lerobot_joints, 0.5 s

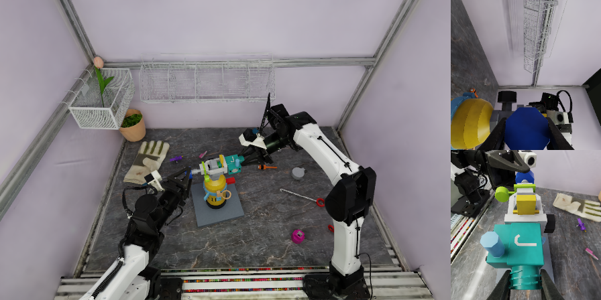R joints 23 118 118 -74 -57 -73, 348 -4 265, -19 84 -51, 97 23 2, 33. L joints -16 47 16 33 11 -90, 297 180 257, 88 -47 2, -1 1 100, 38. Camera -110 67 878, 63 -2 -77, -2 -100 0
{"right_j1.pos": 23.0, "right_j2.pos": 118.4, "right_j3.pos": 118.4, "right_j4.pos": -74.4, "right_j5.pos": -57.5, "right_j6.pos": -73.2, "right_grip.pos": 36, "left_j1.pos": -15.8, "left_j2.pos": 46.9, "left_j3.pos": 16.0, "left_j4.pos": 32.6, "left_j5.pos": 11.1, "left_j6.pos": -89.9, "left_grip.pos": 41}

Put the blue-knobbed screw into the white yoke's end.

{"right_j1.pos": 23.4, "right_j2.pos": 118.5, "right_j3.pos": 118.1, "right_j4.pos": -73.5, "right_j5.pos": -57.9, "right_j6.pos": -73.0, "right_grip.pos": 0, "left_j1.pos": -16.1, "left_j2.pos": 47.2, "left_j3.pos": 17.0, "left_j4.pos": 32.2, "left_j5.pos": 10.6, "left_j6.pos": -89.8, "left_grip.pos": 0}
